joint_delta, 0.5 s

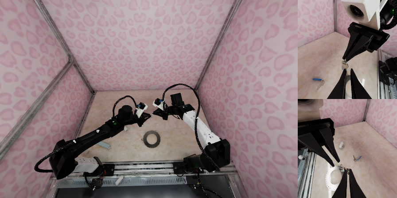R joints 16 81 70 -40 -48 -38, 301 -88 242, 19 83 -52, 96 -26 -7, 5. L joints -44 80 57 1 20 -3, 277 -44 245, 39 -85 -36, -86 -47 19, 11. Camera -101 -45 888, 63 0 -77, -2 -100 -1

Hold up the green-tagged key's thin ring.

R500500501496500497495 L497512501516483496501
